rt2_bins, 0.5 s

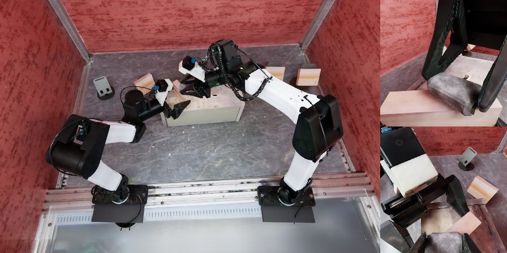R 332 68 234, 5 87 -48, 100 -5 2, 35. L 337 84 184, 56 -83 -6, -83 -56 -2, 87. Camera -138 35 845, 46 2 -89, 1 -100 -1

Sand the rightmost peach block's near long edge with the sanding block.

0 135 133 121 125 133 127 173 128 128 128 127 133 129 131
